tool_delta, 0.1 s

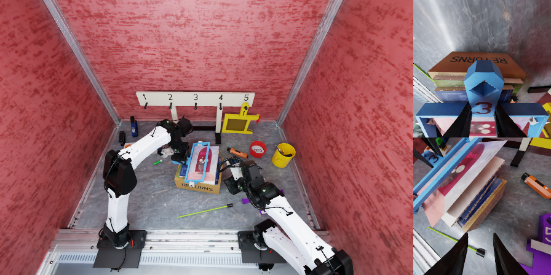R 107 737 349, -43 73 53, 86 16 48, 38. L -108 742 456, 18 98 -2, 14 0 99, 34. Camera 881, 0 77 63, 100 0 0

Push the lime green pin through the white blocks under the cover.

R470509504489485548501 L500502503500500499466
